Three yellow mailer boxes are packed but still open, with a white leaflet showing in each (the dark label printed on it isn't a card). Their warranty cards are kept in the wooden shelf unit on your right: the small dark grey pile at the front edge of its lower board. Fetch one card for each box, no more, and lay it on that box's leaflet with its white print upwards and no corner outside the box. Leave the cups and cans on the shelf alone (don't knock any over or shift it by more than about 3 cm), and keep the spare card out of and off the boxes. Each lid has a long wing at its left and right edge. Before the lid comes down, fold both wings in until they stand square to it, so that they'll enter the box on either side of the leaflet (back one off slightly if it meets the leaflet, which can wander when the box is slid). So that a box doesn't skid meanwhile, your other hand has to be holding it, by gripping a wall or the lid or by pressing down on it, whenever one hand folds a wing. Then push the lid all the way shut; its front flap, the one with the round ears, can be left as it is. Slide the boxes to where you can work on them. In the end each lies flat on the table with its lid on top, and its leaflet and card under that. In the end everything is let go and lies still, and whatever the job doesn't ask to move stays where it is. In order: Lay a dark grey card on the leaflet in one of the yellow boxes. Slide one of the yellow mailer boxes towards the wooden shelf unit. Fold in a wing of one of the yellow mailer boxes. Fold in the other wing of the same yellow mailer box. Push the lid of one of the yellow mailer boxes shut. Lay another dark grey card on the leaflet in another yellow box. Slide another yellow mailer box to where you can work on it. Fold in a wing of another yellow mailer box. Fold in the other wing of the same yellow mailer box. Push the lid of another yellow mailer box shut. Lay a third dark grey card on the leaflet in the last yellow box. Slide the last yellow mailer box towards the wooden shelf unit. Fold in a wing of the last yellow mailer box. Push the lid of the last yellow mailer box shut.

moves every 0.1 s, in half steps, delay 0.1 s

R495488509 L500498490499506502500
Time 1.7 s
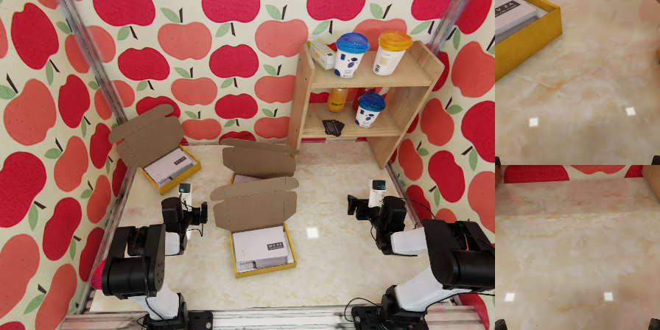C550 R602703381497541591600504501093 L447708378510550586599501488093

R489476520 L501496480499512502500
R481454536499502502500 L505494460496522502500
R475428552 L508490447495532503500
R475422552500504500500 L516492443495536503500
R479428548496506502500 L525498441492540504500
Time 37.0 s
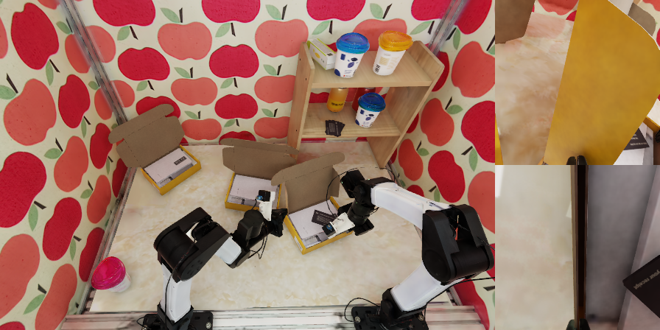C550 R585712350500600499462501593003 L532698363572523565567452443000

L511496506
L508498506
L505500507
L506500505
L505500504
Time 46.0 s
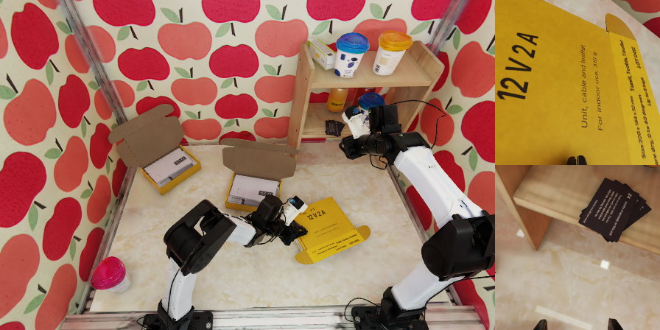C550 R579657402485570570595490531042 L548709348588547509533455417000

R502500611533572517511 L462576474485492531500
R502492611536568516507 L457586470482492534500
R507466620541556513509 L453588469481492536500
R514446628544546513506 L451590468480490538500
R519428635545534511500 L456562472483492530500
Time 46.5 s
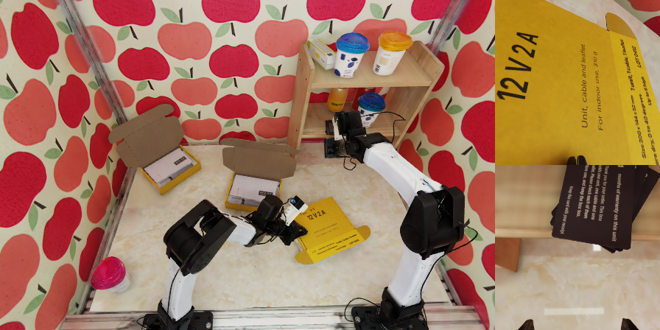C550 R577672412504573568600493502057 L548709348587548509533455417000

R519426635542524509500 L461534478487492525500
R517430612539518506500 L464510481491494521500
R523436589533516504500 L470492483493496515500
R523442570533516504500 L479480488498498509500
R523442576535516505500 L488468493503500503500
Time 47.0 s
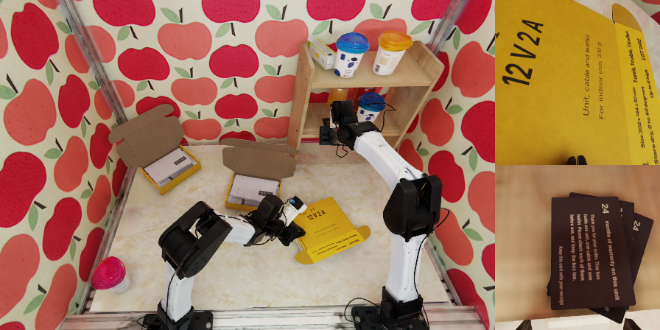C550 R576671426508571570600495494060 L546709347584553509538455419000

R525444577537516505500 L494462498
R522444577539516506500 L499456502508500496500
R523444576542516506500 L499452504509500495500
R523444576542516506500 L502450507508500494500
R525444577542516506500 L504448508509500492500
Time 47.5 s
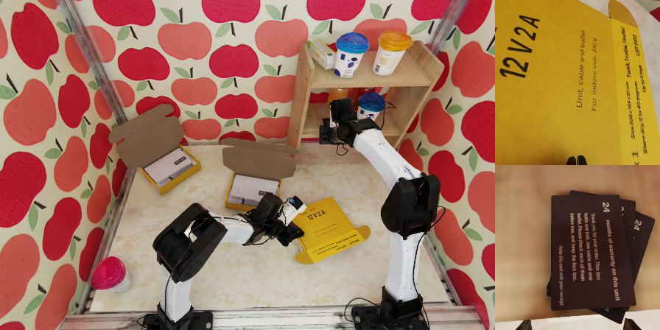C550 R576671426508573568600494495060 L545707346583555508538454419000

R522444577542516506500 L505446509509500492500
R522444577542516506500 L505446507509500492500
R525444577543516504500 L505444507509500492500
R525442577543516504500 L505450507509500492500
R523444576543516504500 L505456507509500492500
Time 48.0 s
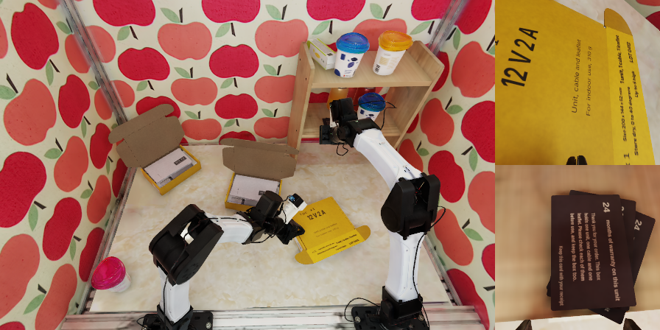C550 R576671426508573568600494495060 L545704346584554509538455419000

R525444577543516504500 L503462505508500494500
R523442576543516504500 L505464504508500494500
R523444576543516504500 L505464504508500494500
R525444577543516504500 L503464505508500494500
R523444576543516504500 L503468505508500494500
R523444576543516504500 L505478504505500497500
